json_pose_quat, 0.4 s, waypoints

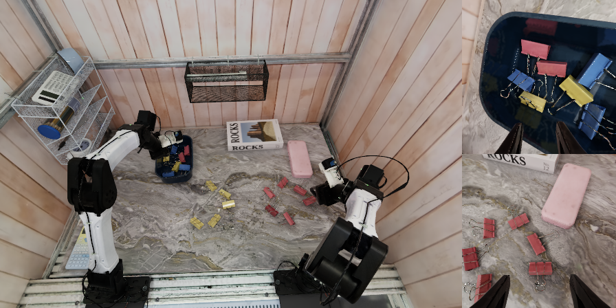R 280 -403 135, 66 25 -71, 34 -94 -2, 62. L 513 206 103, 42 -19 -89, -87 -35 -34, 33. Camera -142 -72 857, 64 -1 -77, -4 -100 -2
{"right": {"position": [0.280, -0.403, 0.135], "rotation": [0.074, -0.910, -0.158, -0.376], "gripper": 0.062}, "left": {"position": [0.513, 0.206, 0.103], "rotation": [0.049, -0.788, 0.569, -0.232], "gripper": 0.033}}

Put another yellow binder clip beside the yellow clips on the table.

{"right": {"rotation": [0.075, -0.910, -0.158, -0.376]}, "left": {"position": [0.540, 0.221, 0.098], "rotation": [0.049, -0.769, 0.605, -0.202]}}
